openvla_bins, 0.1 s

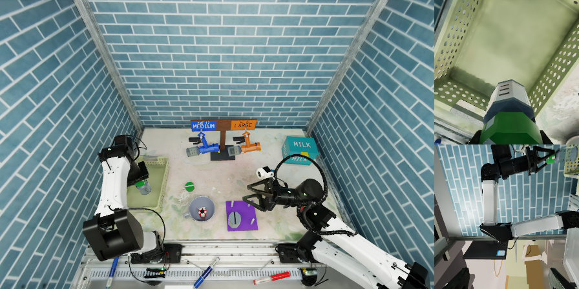R 105 164 596, -99 -10 -4, -10 70 71, 72. L -335 154 769, -9 51 85, 87 -37 32, 46. Camera 883, 1 -64 -77

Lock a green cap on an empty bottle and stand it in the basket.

128 128 128 128 128 128 193 127 129 134 130 128 128 0
